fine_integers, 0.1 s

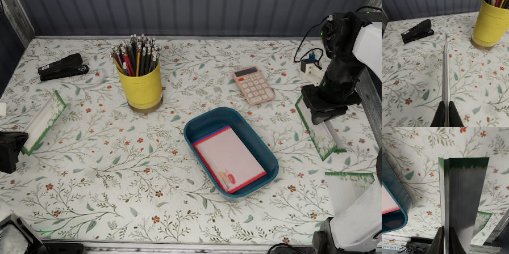R 285 -313 150, 0 -1 -100, 21 -98 1, 6. L 234 359 143, 83 -23 -50, -26 -97 1, 4. Camera -129 -41 704, 57 3 -82, 2 -100 -2
28525,-31282,15023,31151,3243,53,567,23418,35882,14282,25917,-3352,14850,368

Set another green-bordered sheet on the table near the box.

29961,-35558,14058,31330,2429,-181,0,23397,35864,14265,25916,-3338,14827,0
